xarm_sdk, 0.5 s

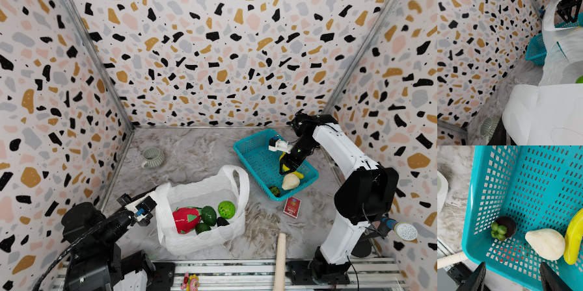R 343 -229 167, -8 23 -97, 71 -67 -22, 60. L 184 235 302, 82 -55 -17, -53 -61 -59, 6. Camera -54 60 794, 64 -2 -77, -1 -100 1
right.set_servo_cartesian([342.9, -229.1, 167.1, -167.3, -6.3, 45.6])
right.set_gripper_position(484)
left.set_servo_cartesian([184.4, 234.7, 301.8, -106.2, -52.5, -110.8])
left.set_gripper_position(52)

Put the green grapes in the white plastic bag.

right.set_servo_cartesian([336.4, -233.0, 147.5, -160.7, -6.6, 49.3])
right.set_gripper_position(492)
left.set_servo_cartesian([184.5, 234.8, 301.9, -106.0, -52.4, -110.9])
left.set_gripper_position(0)
